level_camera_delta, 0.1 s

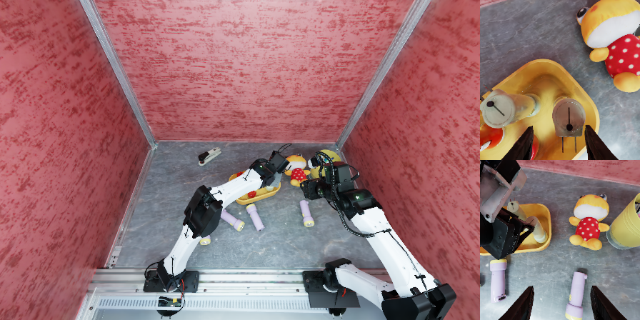R 282 661 414, -18 72 67, 97 0 25, 52. L 153 770 520, 21 80 57, 94 0 -35, 47. Camera 901, 1 78 63, 100 -2 0

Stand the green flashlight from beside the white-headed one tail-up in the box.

R500500500500500500501 L492461473500500500501
